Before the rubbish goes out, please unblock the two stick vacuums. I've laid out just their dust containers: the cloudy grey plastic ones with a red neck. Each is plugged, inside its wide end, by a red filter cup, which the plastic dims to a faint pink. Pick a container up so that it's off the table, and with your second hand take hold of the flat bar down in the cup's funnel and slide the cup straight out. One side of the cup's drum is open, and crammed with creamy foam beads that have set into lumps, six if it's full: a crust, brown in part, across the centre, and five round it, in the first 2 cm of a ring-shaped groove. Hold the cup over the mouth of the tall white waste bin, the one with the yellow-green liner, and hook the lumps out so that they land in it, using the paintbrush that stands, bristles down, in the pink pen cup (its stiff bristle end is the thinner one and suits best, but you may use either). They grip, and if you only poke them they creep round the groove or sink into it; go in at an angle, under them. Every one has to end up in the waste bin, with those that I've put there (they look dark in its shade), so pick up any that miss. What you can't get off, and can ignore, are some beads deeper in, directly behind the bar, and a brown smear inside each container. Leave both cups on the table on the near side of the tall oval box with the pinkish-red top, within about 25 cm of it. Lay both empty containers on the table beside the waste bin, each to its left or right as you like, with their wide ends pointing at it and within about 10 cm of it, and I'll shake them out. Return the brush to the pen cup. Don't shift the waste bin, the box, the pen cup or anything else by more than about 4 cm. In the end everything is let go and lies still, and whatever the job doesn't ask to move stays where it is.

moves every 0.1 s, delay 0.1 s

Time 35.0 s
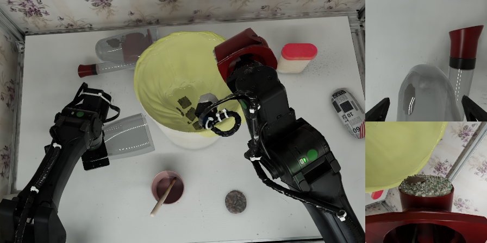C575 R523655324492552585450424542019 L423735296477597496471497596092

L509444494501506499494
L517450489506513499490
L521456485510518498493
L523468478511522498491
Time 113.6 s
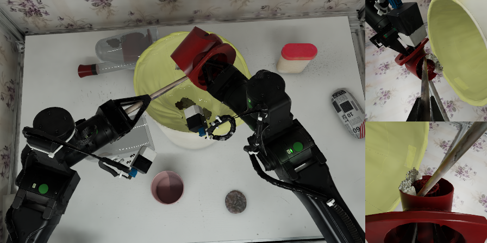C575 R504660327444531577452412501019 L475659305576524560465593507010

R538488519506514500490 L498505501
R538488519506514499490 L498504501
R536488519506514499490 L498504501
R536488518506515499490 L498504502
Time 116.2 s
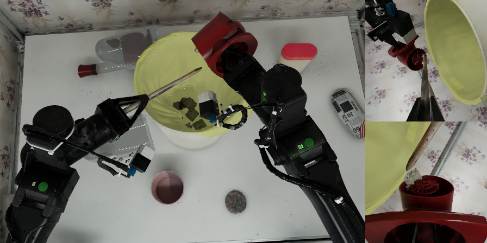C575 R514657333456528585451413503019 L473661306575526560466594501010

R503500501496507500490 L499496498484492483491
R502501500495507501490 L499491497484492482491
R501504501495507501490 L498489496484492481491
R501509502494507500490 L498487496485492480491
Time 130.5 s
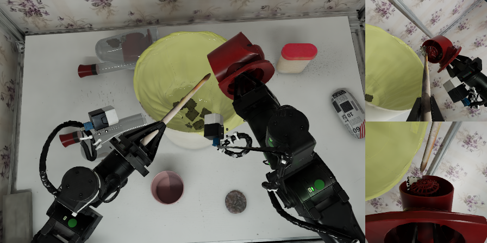C575 R520654318468524592452412506019 L481663294571503570547424456010

R484501493499496500490 L498500502500498500491
R486501494499497500490 L498501502
R487501494499497500490 L497502503500498500491
R487501494499497500490 L497503503499497501491
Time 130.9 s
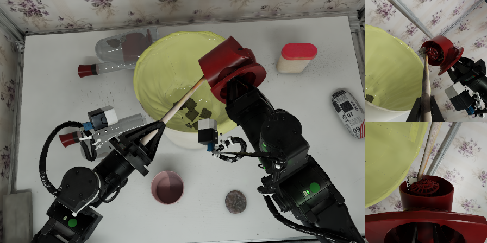C575 R516654317465524591452413504019 L481663295570503571548424456010

R488501494 L497504503499497501491
R488501494499497500490 L496504504498497501491
R487501494499497500490 L496505504498497502491
R486501493499496500490 L495507504497496502491
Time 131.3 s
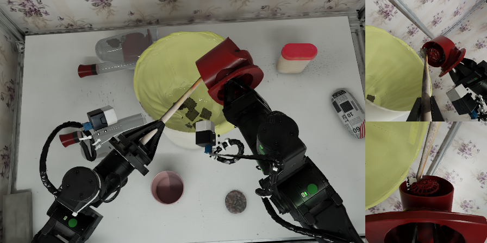C575 R515654316465524591452413504019 L480663295569503572548424457010

R485501493499495500490 L496507504497496502491
R485501493499495500490 L495508504497496502491
R487502494499496500490 L496508504497497502491
R490501495 L496509503496497503491
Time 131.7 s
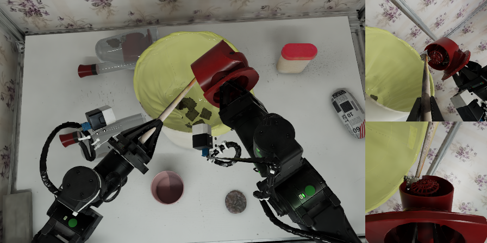C575 R513654315462524590451413503019 L479664296567504574550424459010

R492501496 L497510503496498503491
R492502496 L497510502496498503491
R493501497 L497508502497498502491
R494501497 L497508502497498502491
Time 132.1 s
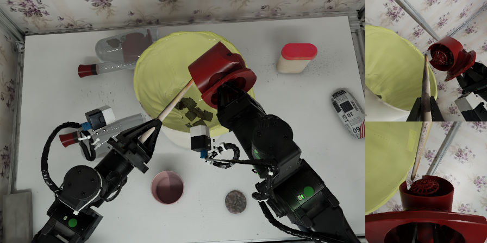C575 R511654314461524589451413502019 L479665297566507575552423462010

R496501498 L497509502497498503491
R497501499 L497510502496498503491
R499501500 L498510501496498503491
R502501502499501500490 L498509501496499503491
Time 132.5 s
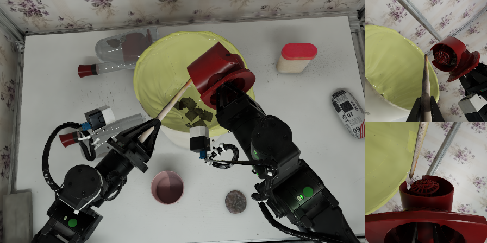C575 R511654314461524589451413502019 L478667297564508576553423463010

R506501504 L499508500497499502491
R509501505499503500490 L499507500497500502491
R510501506499503500490 L500506499
R510501505499503500490 L500506500497500502491
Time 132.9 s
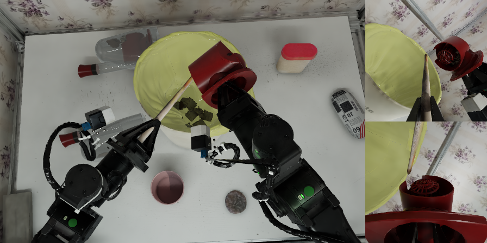C575 R512654314462524589452413502019 L478668297564510576554423465010

R510501505499503500490 L500506499
R510501505499503500490 L500506499
R510501505499503500490 L500505499
R508501504 L500504499
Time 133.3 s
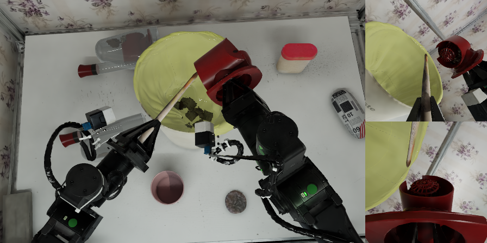C575 R515654316464524590452413504019 L478669297564511576555423466010

R505501503 L500503499
R502501501 L500502499
hold
R501501501
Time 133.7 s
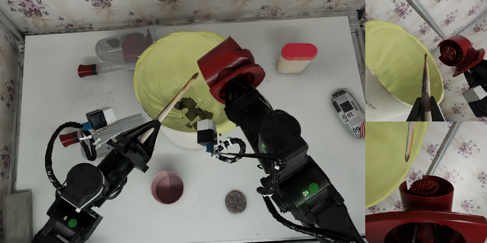C575 R516654316465524591452413504019 L478669297563513576555423467010

R501501501
R501501501
hold
L500498500
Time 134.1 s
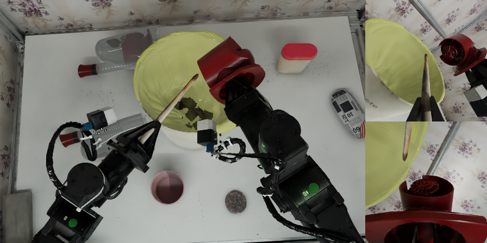C575 R516654316465524591452413504019 L478670297563514576556423467010

L500498500
L500498500
L500498500
L500498500
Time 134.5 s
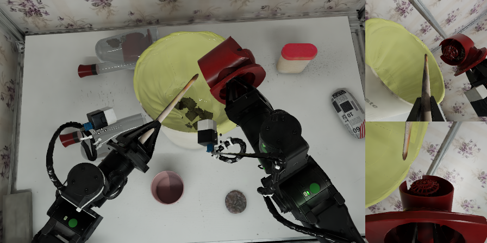C575 R516654316465524591452413505019 L478670297563514576556423467010

R500502501 L500498500
R507498502499503507490 L491495494
R515494503498507513490 L482491488502500500491
R521492503498508517490 L480481498504496499491
R524490502498509519490 L482477513506492499491
R522489499499507517490 L490482523504491500491
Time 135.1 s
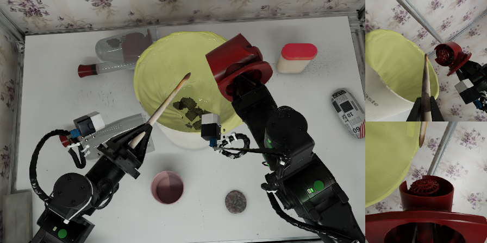C575 R521654318469524592461409511019 L473664294562508578554424465010

R527488497499508519490 L492483531500486502491
R533489496498508521490 L490481535496480504491
R539494497496508523490 L487482523491478506491
R541501498495508524490 L485489508486477509491
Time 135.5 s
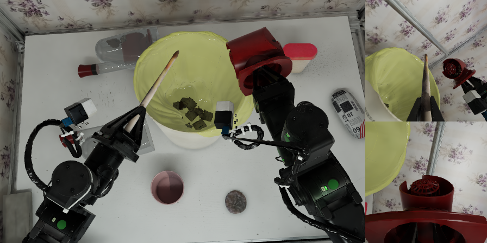C575 R531651321475522594480404517019 L471656303551508586559424472010

R537512499494506525490 L481500488483479511491
R533520500494505526490 L475508478481480512491
R527524501496503526490 L470517472481481514491
R522522501499502526490 L465518467482483514491
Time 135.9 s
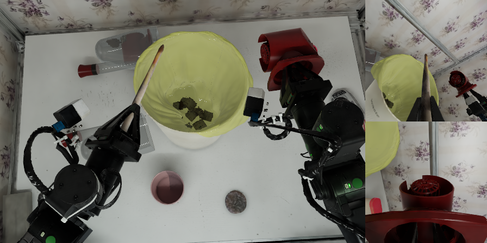C575 R546656323482524595505403525019 L469649298536520591566426490010

R512512499502500520490 L468515473486486512491
R509511498505500520490 L466514472487487512491
R508512497506500521490 L466515470487487513491
R508512497506500519490 L471515473489489512491
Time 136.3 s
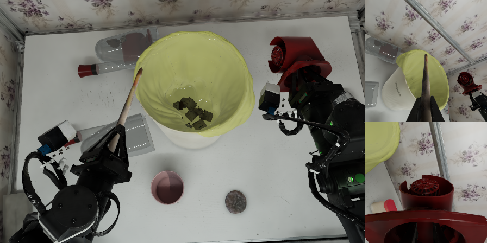C575 R553665324482525595525408529019 L462649288523533591573432506010

R509517497505500520490 L470516470489490512491
R508519497506500521490 L468520469488489512491
R506515496506500518490 L474518474490491511491
R505517495506500519490 L483525474488492509491
